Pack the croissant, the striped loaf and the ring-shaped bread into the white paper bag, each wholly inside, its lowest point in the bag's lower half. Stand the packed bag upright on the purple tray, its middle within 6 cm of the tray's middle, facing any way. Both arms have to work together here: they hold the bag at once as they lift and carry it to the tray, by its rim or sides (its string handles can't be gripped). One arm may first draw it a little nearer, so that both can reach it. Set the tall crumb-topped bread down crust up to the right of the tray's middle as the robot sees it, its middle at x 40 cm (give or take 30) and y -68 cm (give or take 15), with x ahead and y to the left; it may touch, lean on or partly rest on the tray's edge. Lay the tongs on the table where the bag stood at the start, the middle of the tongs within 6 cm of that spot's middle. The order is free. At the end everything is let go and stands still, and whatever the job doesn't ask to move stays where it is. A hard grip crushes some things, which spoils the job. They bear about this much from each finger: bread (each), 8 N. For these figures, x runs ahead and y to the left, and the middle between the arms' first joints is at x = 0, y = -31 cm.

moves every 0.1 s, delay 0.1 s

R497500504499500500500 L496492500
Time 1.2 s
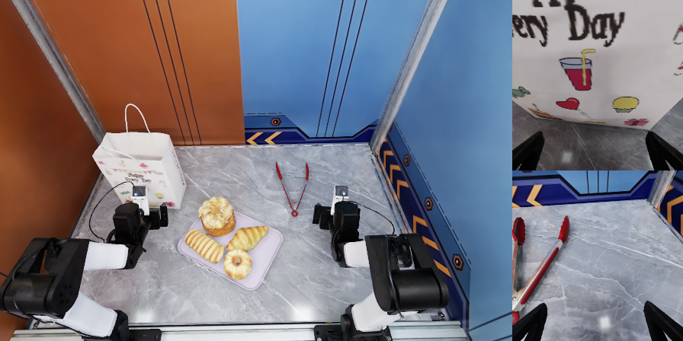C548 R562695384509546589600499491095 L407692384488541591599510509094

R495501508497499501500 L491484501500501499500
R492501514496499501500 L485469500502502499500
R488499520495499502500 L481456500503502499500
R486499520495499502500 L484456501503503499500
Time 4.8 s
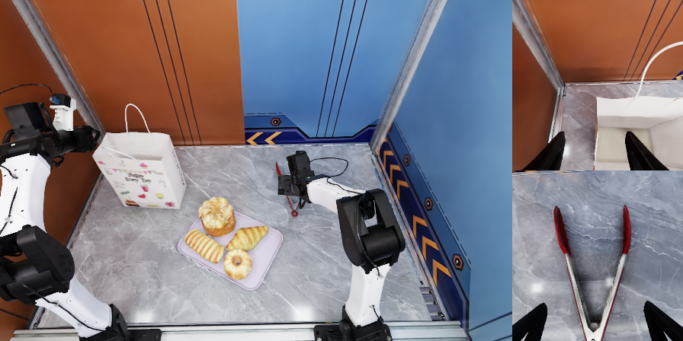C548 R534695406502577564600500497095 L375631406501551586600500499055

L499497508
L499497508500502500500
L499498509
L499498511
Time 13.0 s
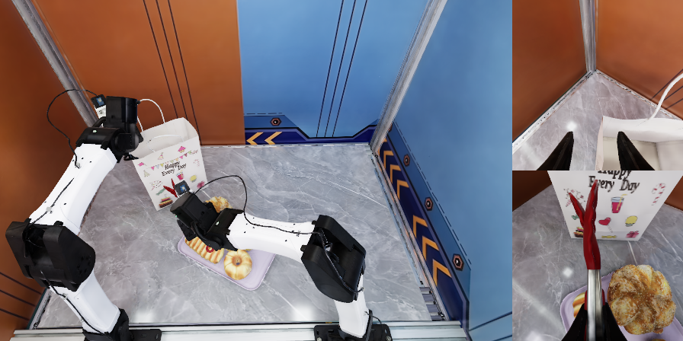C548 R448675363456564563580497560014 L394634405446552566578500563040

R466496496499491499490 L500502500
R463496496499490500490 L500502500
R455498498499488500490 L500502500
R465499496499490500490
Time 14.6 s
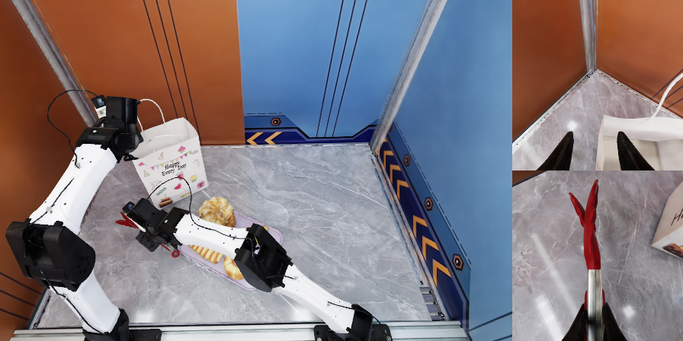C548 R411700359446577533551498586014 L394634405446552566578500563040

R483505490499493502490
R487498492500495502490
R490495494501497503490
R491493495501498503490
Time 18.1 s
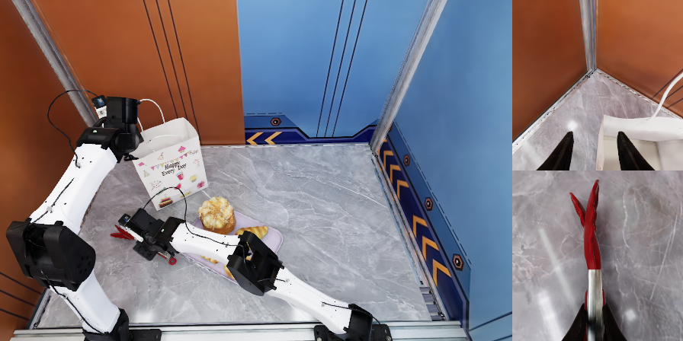C548 R406710356443578527543500590014 L394635405446552566578501563040

R498504501
R500503500
R501503500
R502503500500500499521
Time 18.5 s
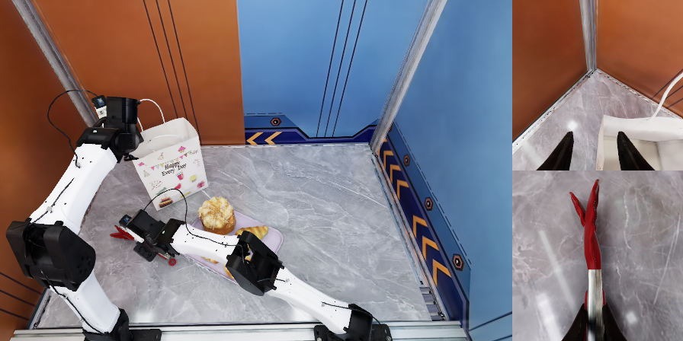C548 R405711356442576528543500590014 L394635405446552566578501563040

R502503499500500499521
R502503499500500499540
R502503499500500499535
R502500500500501499540
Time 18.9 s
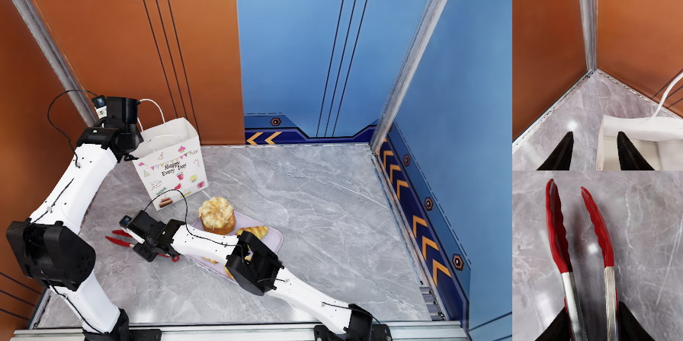C548 R405712356442577527543501590053 L394635405446552566578501563040

R501498501500501500533
R501497501500501500520
R501498501501500500506
R502494500
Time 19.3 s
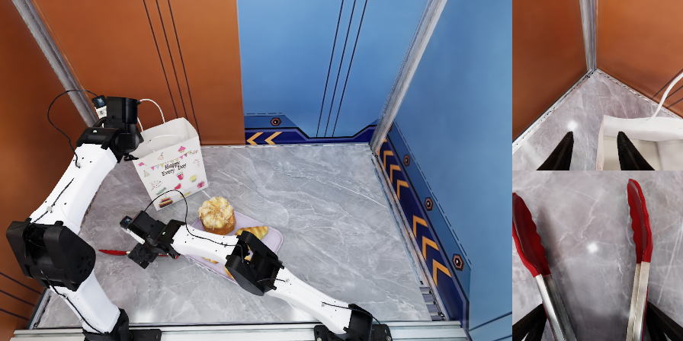C548 R405713356442577527543501590094 L394635405446552566578501563040

R503491499
R505483498
R506478497
R507474498
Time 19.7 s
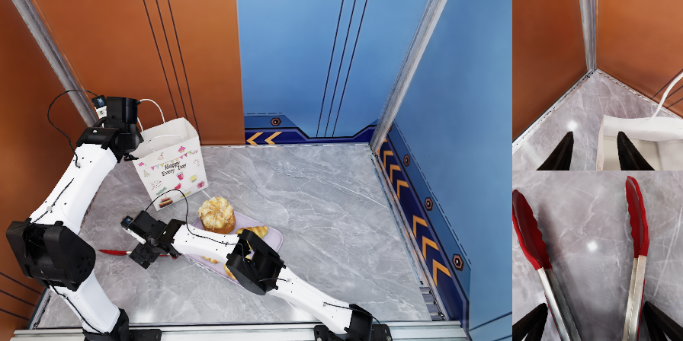C548 R407711355443578527543500590094 L394635405446552566578501563040

R506472499
R512469503501498500500
R519467505500496499500 L501500499500501500500
R518477503500496497500
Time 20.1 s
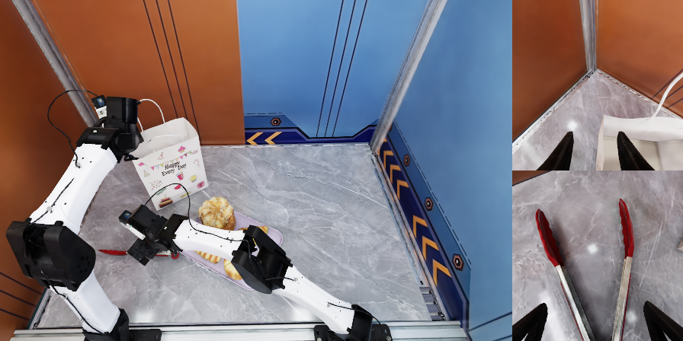C548 R409701354441576528543500590094 L394635405446552566578501563040

R525481509499494496500 L505499493500507499500
R530485513499492495500 L510497487501512499500
R526496509498492494500 L509496486501511499500
R527495509499491495500 L514486481504516499500
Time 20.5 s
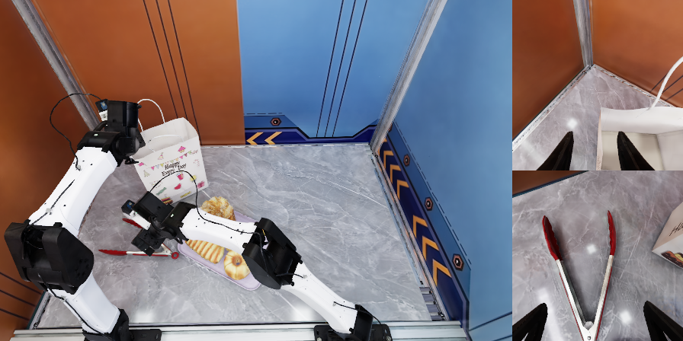C548 R416691358441576527539498592094 L396638404451555567581502558040

R525493506499490496500 L517482478507520499500
R529490503498488496500 L522487471507524500500
R530484506499488497500 L524486470508526501500
R532483507499488498500 L524486472510527502500
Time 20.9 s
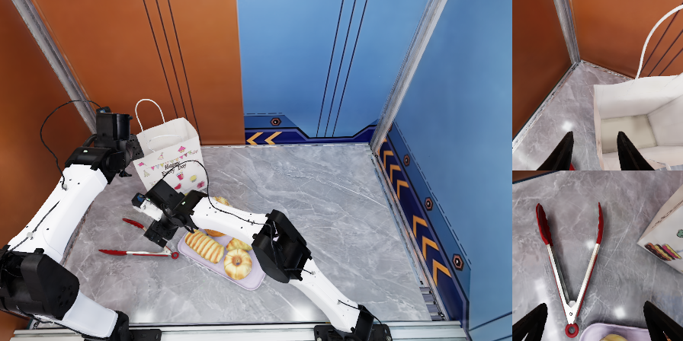C548 R424688362442578523533497594094 L401637396465554576591500543040

R533484505499488498500 L525489474510527503500
R532487502499487498500 L525493475510526504500
R532489499498487498500 L525495476511526505500
R532490498498487498500 L524500480509525505500
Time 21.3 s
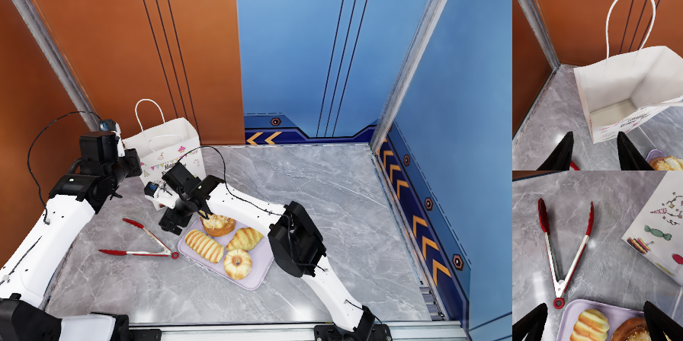C548 R434680366440578519525495597094 L408638386484549586598500519040

R533490497498487499500 L523503484507523505500
R536488495498486499500 L524512493503523505540
R538486494499486500500 L524522499499523505540
R532488493499487500500 L520522501497519504526
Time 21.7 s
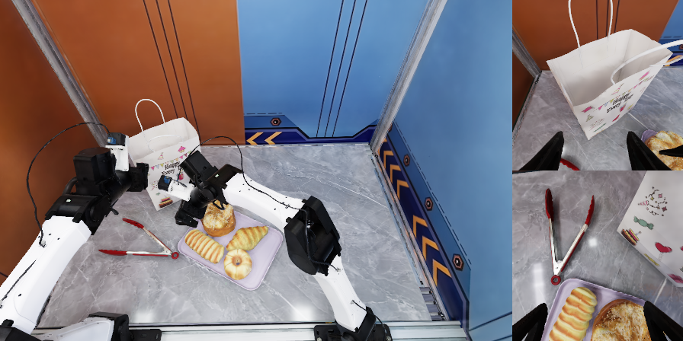C548 R444674368439578515516494599094 L415642382501547588600504497068

R530489491498487501500 L519525502496518503506
R528491490498487501500 L519528502495518503500
R531494488497487501490 L519532500494518502500
R533493488498487501490 L519534498493519502500
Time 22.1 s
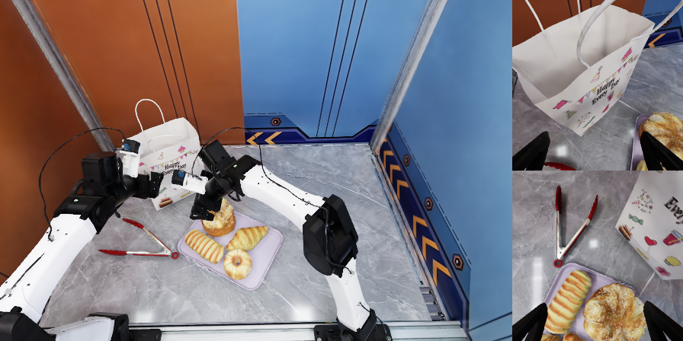C548 R454668368436576511507492599092 L420651382514553583598506480084

R535490486498487503494 L520536496493521501500
R537488484499486504500 L522538494493522500500
R533492485499486504500 L522538491493523499500
R527497488499486504500 L522535489493522498500
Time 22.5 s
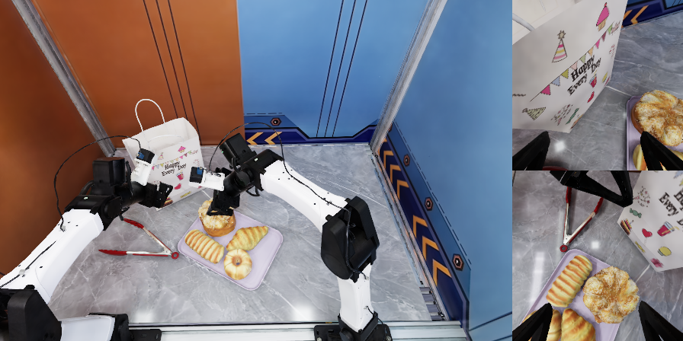C548 R466663367433574507499490599085 L425663381527562574593504462084

R519512496500485504500 L522534486494523496500
R515526503500484504500 L524535483494525495500
R512537511500484504500 L525538479493526493500
R509542518502484506500 L526537476493527491500
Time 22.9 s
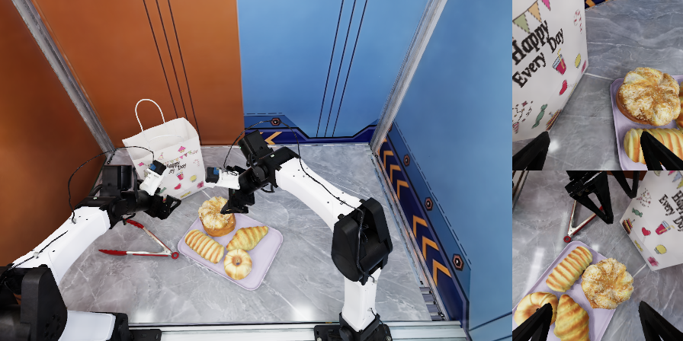C548 R474663369430571503489485598085 L430675378543567560583497444084

R502538513500487504500 L520523481496520492500
R503543512499487504500 L520521478497520490500
R505542514500487506500 L521521475497522488500
R509547517501486508500 L523528474496522486500
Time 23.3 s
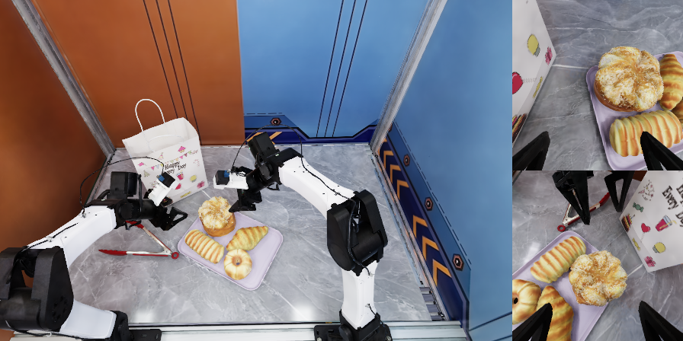C548 R476670375427568500480479596085 L436684373558568546570487430084

R515553520501487508500 L525532475496520486500
R513552515501487507500 L525529482499515488500
R509546510502488508500 L524523489501510490500
R503534502500490507500 L518513495503507493500
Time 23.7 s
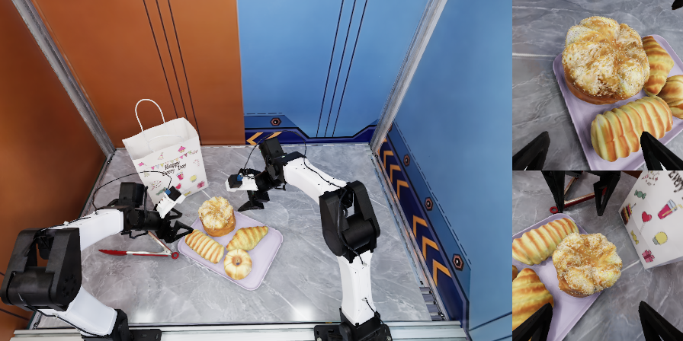C548 R482682383424564497473472592085 L441696368570564532557476422084

R499531499499492506500 L513503498503505494500
R496530498497493505500 L507497499502503495500
R496533497495494504500 L505497497501502496500
R498534496494496503500 L505498495500502496500
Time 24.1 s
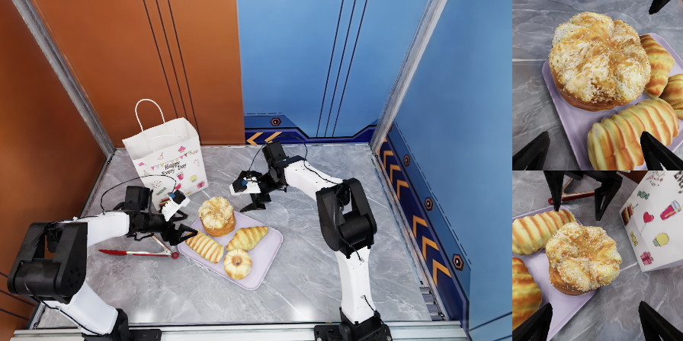C548 R482686385421561497469465588085 L444698368573561531554477419084

R498532494493497502500 L505499494499502496500
R497529493493497502500 L504500493498502496500
R496527494492497502500 L503500493498502497500
R495529492492497501500 L502501495
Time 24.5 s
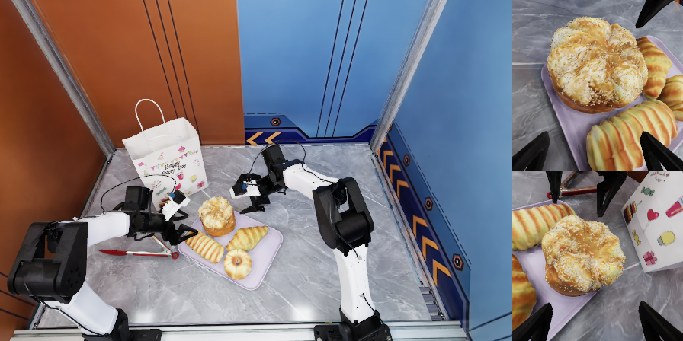C548 R481689385420560497468463587085 L445698368574559531553477418084

R495531491491498501500 L502501496
R496529491491498501500 L501501497
R498527491491498501500 L500501498
R498524491491498501500
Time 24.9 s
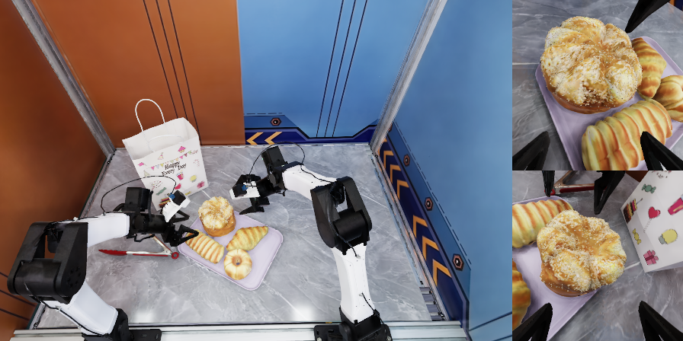C548 R481692386420560497468461587085 L445698367575558530551476418084

R499523490490498500500
R499523489490498500500
R499523489490498500500
R499520490491498500500
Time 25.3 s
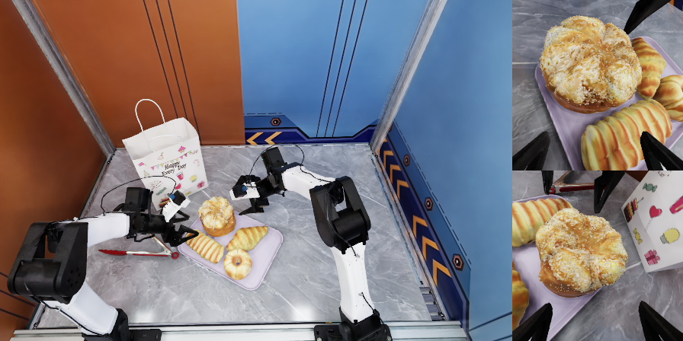C548 R480694386420559496468463587085 L445698367575559530551475418084

R499512492493499500500
R499504494496499500500
R499499497
R499498498
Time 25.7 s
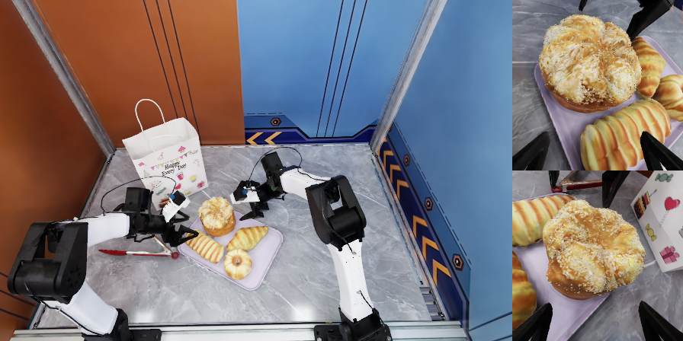C548 R480698384420559491467469589085 L445698367575559529551475418084

hold
hold
R500498501
R500498502
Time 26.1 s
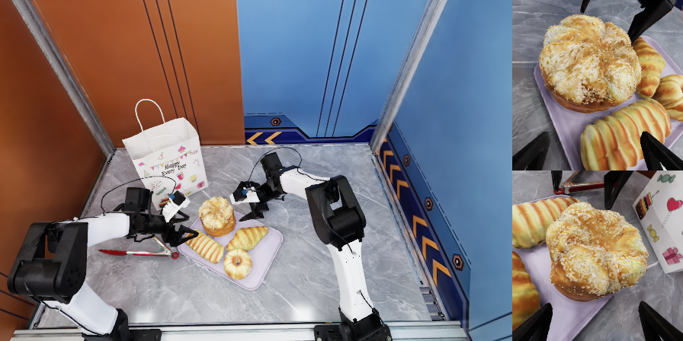C548 R480698383420559490467470589085 L445698367575559529551475418084

R500498502
R500498502
R500498502
R500498502
R500498502
R500502502 L502504502500499500500
R499506503 L505508504499498500500
R496512503499499500500 L510514507498497500500
R494518503499498499500 L513520509496495500500
R488521500 L515520512497495501500
R484519496 L516516515498494501500
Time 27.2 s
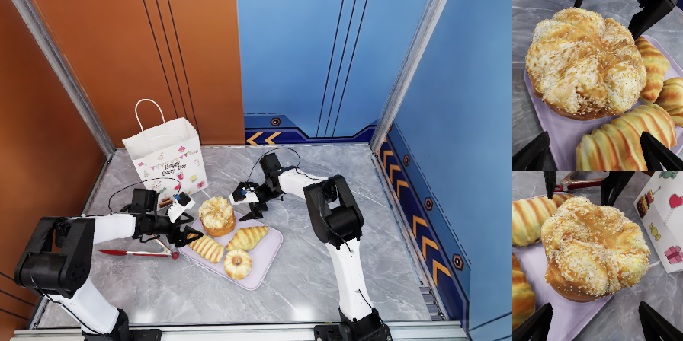C548 R479701384420559489466471589085 L449702367576559528551472419084

R480511494 L517508519500495500500
R478507495 L517502522501495500500
R481506496 L516497523502496500500
R481506495 L517494524504497500500
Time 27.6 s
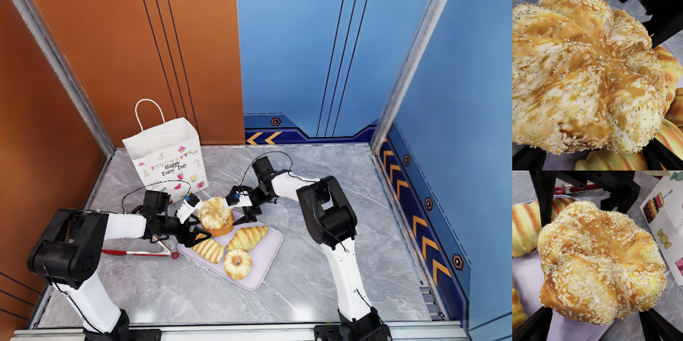C548 R474702382420559488465471589085 L454706369574561527554469422084

R481506494 L516493520504499499500
R481505492 L517491517505501498500
R481504490 L516491514505502497500
R481504489501496501500 L516491512506503497500
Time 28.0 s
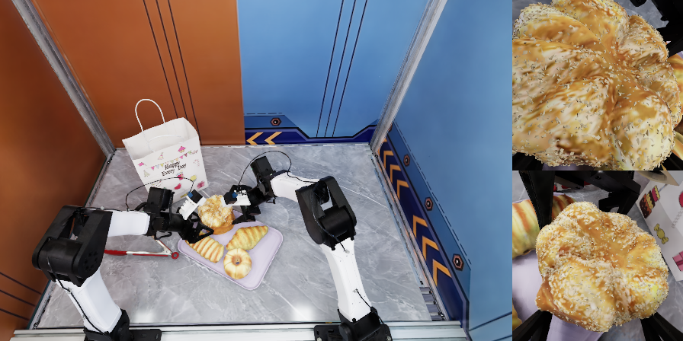C548 R474703383421561490468472591085 L455706373571564530558470425084

R481503488501496502500 L516490510506503496500
R481503487501495502500 L515489510506504496500
R481498486500494503500 L515484510508505495500
R481494484500493504500 L515479510509505494500
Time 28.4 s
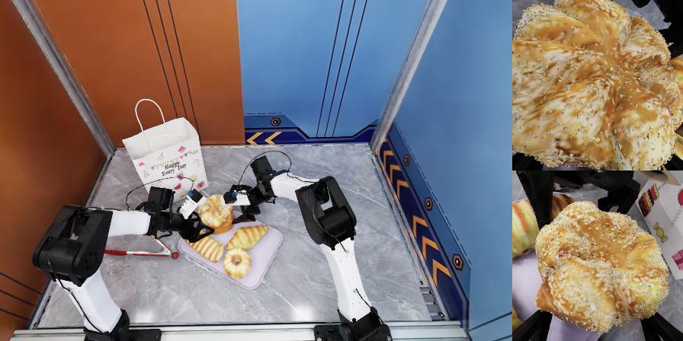C548 R473703384421561491468473591085 L455706373571564530559470425084

R480485483500492505500 L515468511511506493500
R480476481500490507500 L515458511513507492500
R480456480500490508500 L516437512514508492500
R480437479500490509500 L517417512516508491500
R481442481501491509500 L517421515517508491500
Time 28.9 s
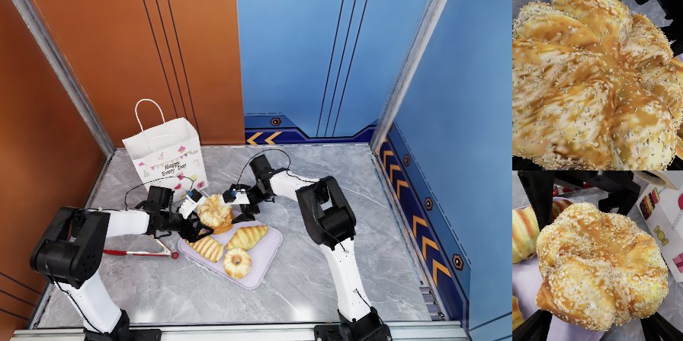C548 R473700383421561489467475591085 L455704372570565529559469426084

R486443479502492509500 L523422514518510490500
R491452475500493508500 L529430510516512490500
R500461472498495507500 L537436507515514490500
R507464472498496507500 L544437506515515489500
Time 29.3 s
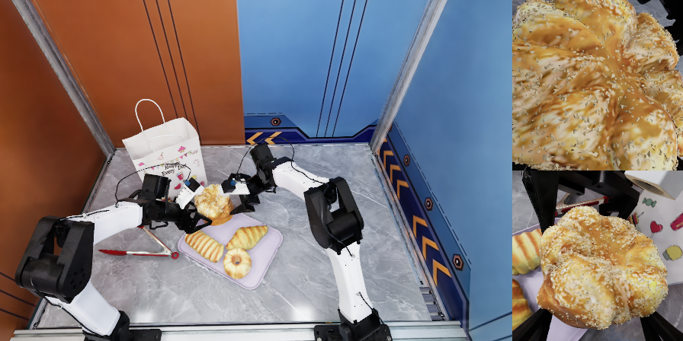C548 R474687383420560491468471590085 L456692373571564530558471424084

R517471470498499507500 L554442504516517488500
R523479470498501507500 L560448503515519488500
R527486470498503507500 L564453502514520488500
R515490476498501507500 L553457507514516488500
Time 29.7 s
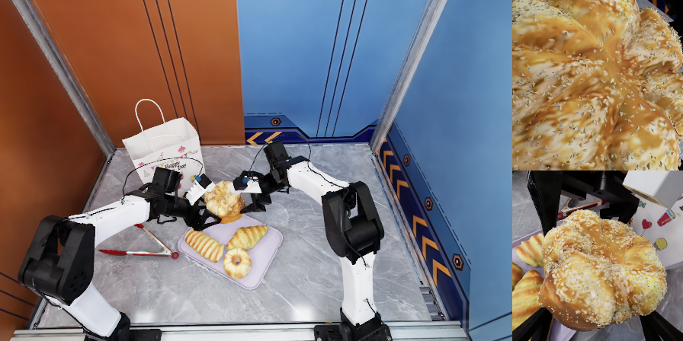C548 R484680380419559497475470592085 L466686372574564523550471419085

R515493478499501507500 L553460507514516487500
R517494479499502507500 L555460506513517487500
R526494477499504506500 L564460504513519487500
R518492480500502506500 L557458506514517486500
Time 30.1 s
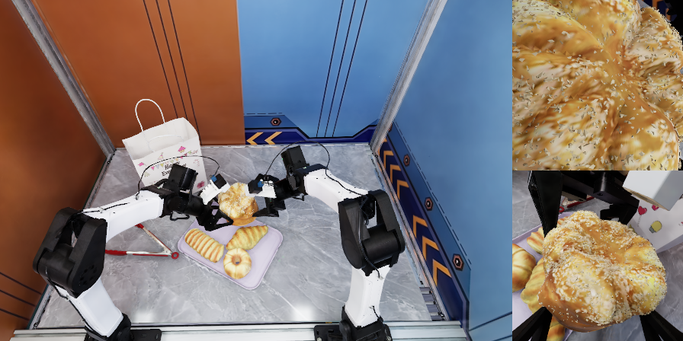C548 R495680377419558504484471594085 L476686371575564515542470414085

R517492480501501506500 L556458504514517485500
R519494480501502506500 L559460502513518485500
R528497478500504506500 L567461499512520485500
R519495480500502506500 L558460499511517485500
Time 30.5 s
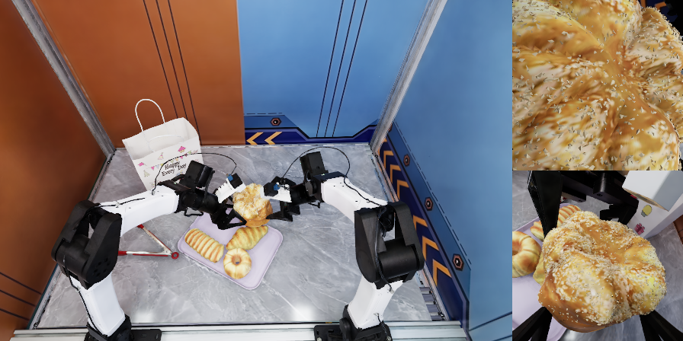C548 R507680375420558513494471595085 L487686371576564508534471410085

R517495480500502506500 L558459498511518485500
R519495479500502506500 L560460496510519485500
R528497477500504505500 L569461493509521484500
R518497479500501505500 L559462493509518484500
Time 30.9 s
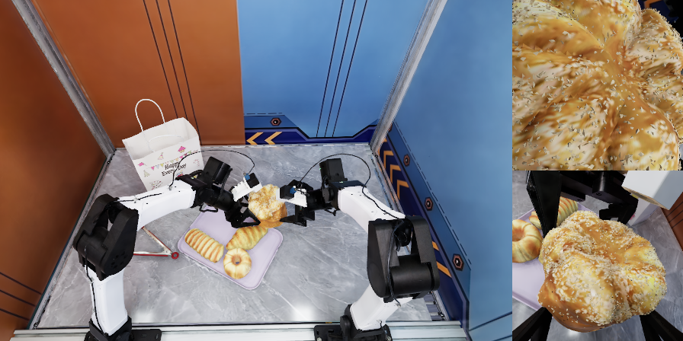C548 R518679373421558522505470595085 L498686371576564501525472407085

R516498478500501505500 L558462490508518484500
R518499478499502506500 L561463488507519484500
R527499476499504506500 L570463486506522484500
R517499478499501506500 L560463486506519484500
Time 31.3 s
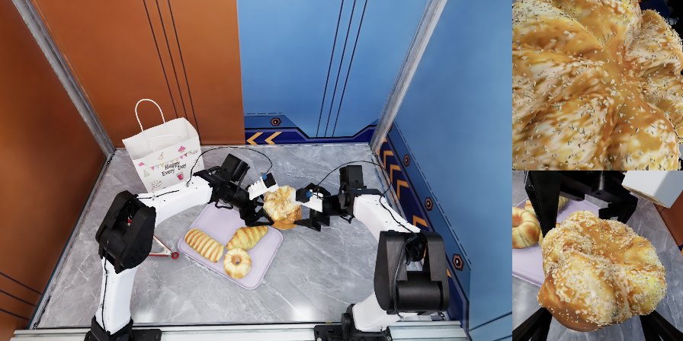C548 R530680371424558531515470594085 L510686371576564494516473405085

R511502478499499506500 L554467484505518484500
R507505478499499506500 L550470481504518484500
R514513478499501506500 L557478481504520484500
R518520478500502505500 L561485479504520484500
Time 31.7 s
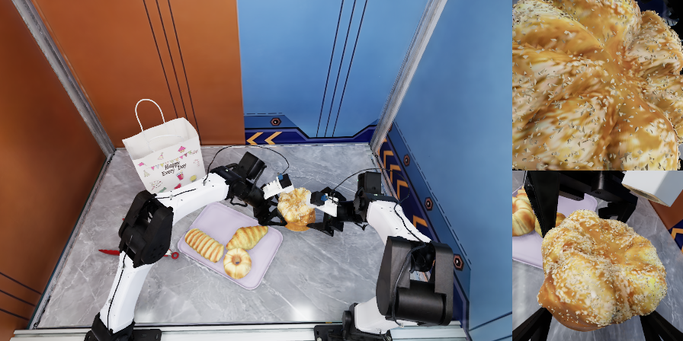C548 R540681368427558538524470592085 L520687370575565487508473404085

R519525478500502505500 L561490479503520484500
R508518482500499505500 L549483480503517484500
R502518485501498506500 L543483482503516484500
R499520487501497506500 L539485482503514484500
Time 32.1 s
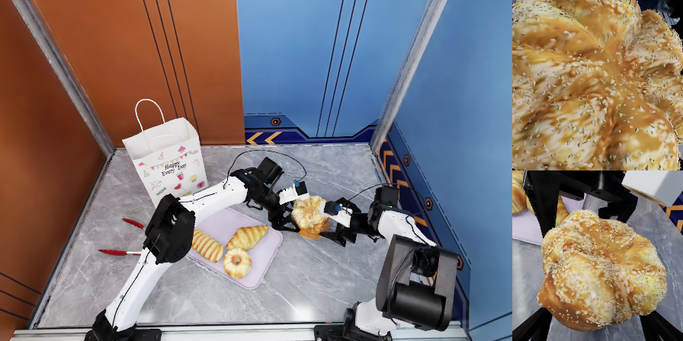C548 R550688365432559543532471590085 L530694369574564479498471404085

R501527487501498506500 L540491483503514484500
R500531487500498505500 L539496482503514485500
R498531488501498504500 L535497484503513485500
R497529490501498503500 L533495486503512484500
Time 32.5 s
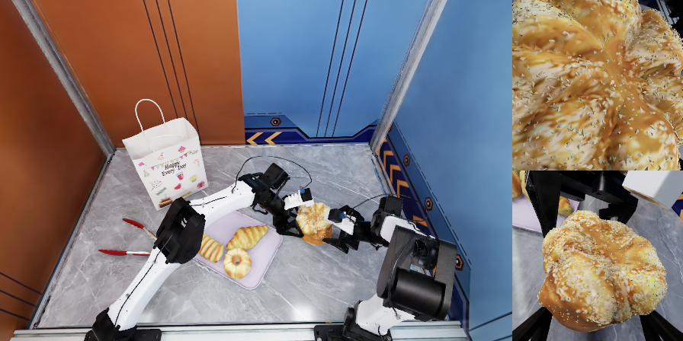C548 R554697363432558545536472589085 L535703368572565475494470405085

R494519491502497503500 L530486486504511484500
R495516493502497503500 L529484489504510484500
R495516493502497502500 L528485489504509484500
R494517491501497502500 L527486489504509485500
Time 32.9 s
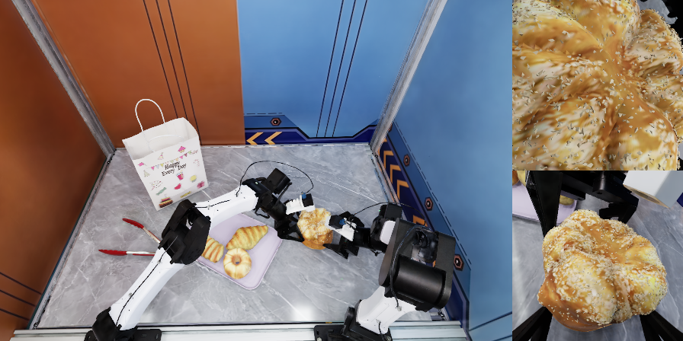C548 R555701363432557546537472589085 L535707367571565474493470405085

R492516490500497501500 L526489488503509485500
R490514490499497501500 L525492487502509486500
R489512490499496502500 L524493487502509487500
R489512489497496502500 L524493486502509487500
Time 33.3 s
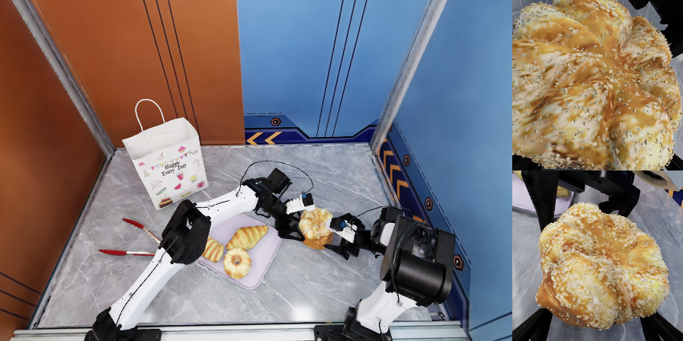C548 R557704363433557548537469588085 L536707368572565475493471405085

R490509489497497501500 L521492487501508488500
R491506489497497501500 L519492489501508490500
R491505489497497500500 L517491489500507491500
R493503490496498499500 L515491491500506492500
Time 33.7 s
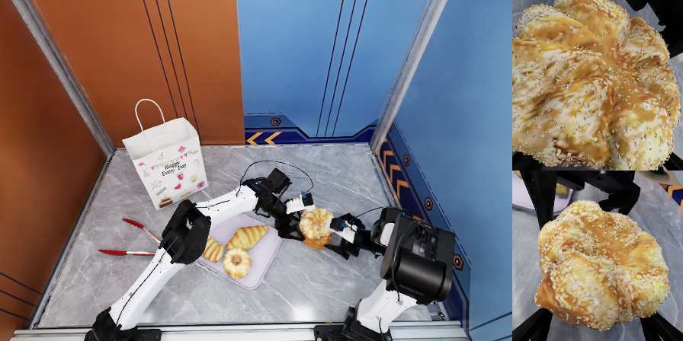C548 R557704364434557549537469587085 L536707369572565475493471405085

R495502490496499498500 L512491492500506493500
R495501490496499498500 L512491493500506493500
R494502491497498499500 L512491492500506493500
R494502492497498500500 L512492492500505493500
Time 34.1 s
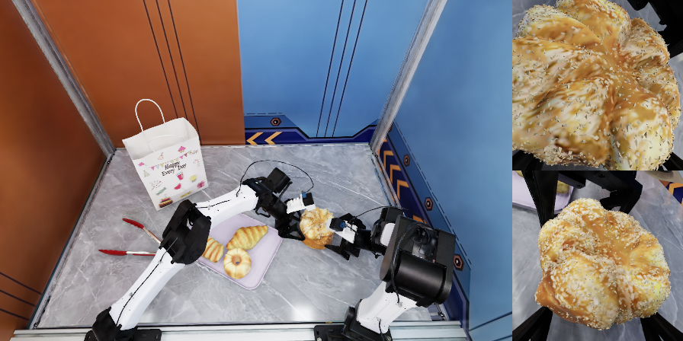C548 R557704363435558549537469587085 L536707369572565475492471405085

R494502492498498500500 L512492492500505493500
R494502492497498500500 L512492493500505493500
R494502492497498500500 L512492492500505493500
R494502493 L511492493500505493500
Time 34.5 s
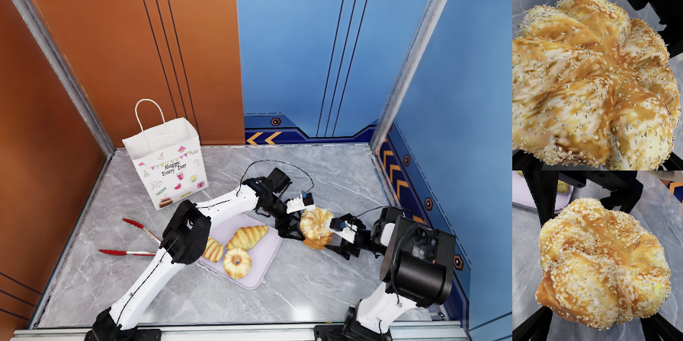C548 R557704363435559548537469588085 L536707368572564474492471405085

R494502493 L511492494500504494500
R494502494 L510492495500504494500
R493502495 L510492495501503495500
R493502495 L509492495501503495500
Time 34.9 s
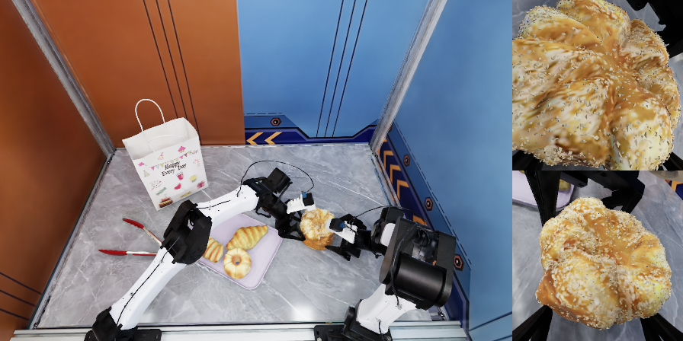C548 R558704363436560548537469588085 L536707368573563473491470405085

R493502495499498502500 L509492495501503495500
R493502495499498502500 L509491495501503495500
R493502495499498502500 L509492495501503495500
R493502495499498502500 L509492495501503495500
R493502495499498502500 L509491495501503495500
R493502495498498502500 L509492495501503495500
R493502495499498502500 L509492495501503495500
R496502495498499503510 L506493496501503495510
R499501495498499503510 L502495498501503495510
R506500494499499502506 L494497501502503495506
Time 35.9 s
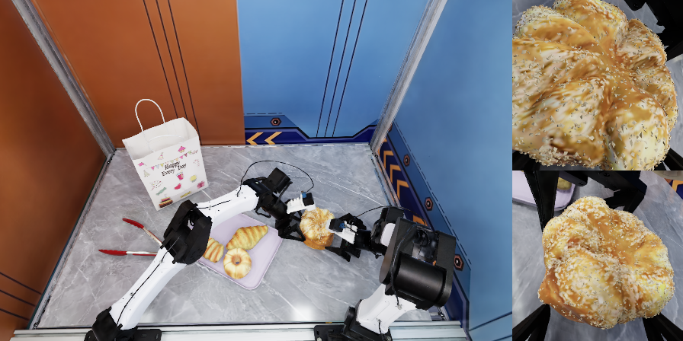C548 R558704362436560547536469588092 L537707368573562472490469405091

R513499494 L486499504502502496500
R521495493 L476496506502501498500
R527491493 L467489508
R526483495 L467479511501497504500
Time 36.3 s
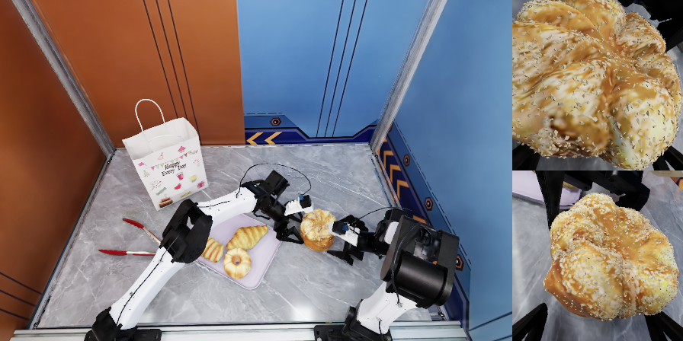C548 R560704359434561544534472590094 L536708366576557468482471406094

R522478498 L470473514502496504500
R514471497500502501500 L470460519502493505500
R510464496498504502500 L469452521501492506500
R509465493496507501500 L465449524501491506500
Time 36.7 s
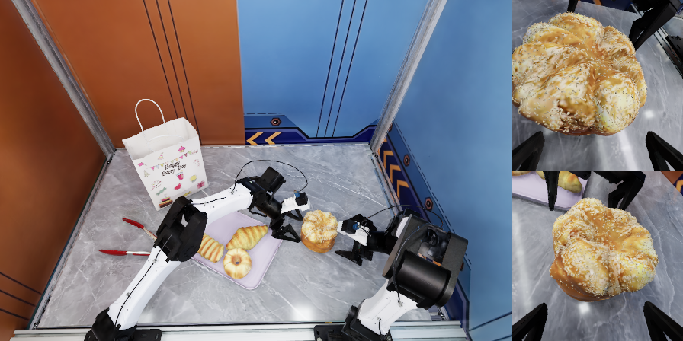C548 R564699357433561542533474591094 L533701366577554466479472406094

R508470489493510501500 L462449528501490506500
R507478486490511502500 L459454529501489506500
R507486484487513502500 L455459531500488506500
R508490484486515501500 L453462530500487505500
